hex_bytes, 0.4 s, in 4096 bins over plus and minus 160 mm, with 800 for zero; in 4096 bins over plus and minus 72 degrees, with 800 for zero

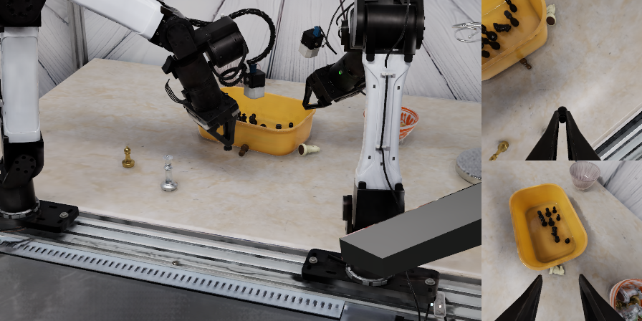R 153 612 1402, -43 73 53, 76 -2 65, 55. L -27 634 1274, 34 92 21, 51 1 -86, 9. Camera 731, 0 47 88, 100 0 0

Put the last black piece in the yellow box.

4987749A88337DC8906CAC8D44A8FF842894771FFF
